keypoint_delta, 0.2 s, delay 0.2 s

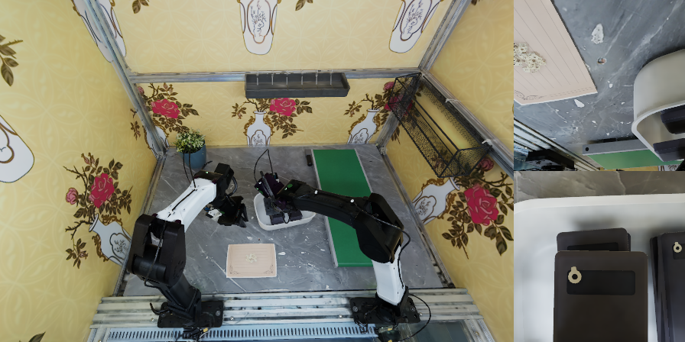R 63 779 469, -5 89 45, 99 -3 17, 47. L -58 737 378, 48 87 -11, 26 -3 96, 20. Camera 871, -1 77 64, 100 2 0

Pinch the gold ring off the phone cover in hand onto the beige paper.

R499468422553494518468498497 L514498518542467478545465486
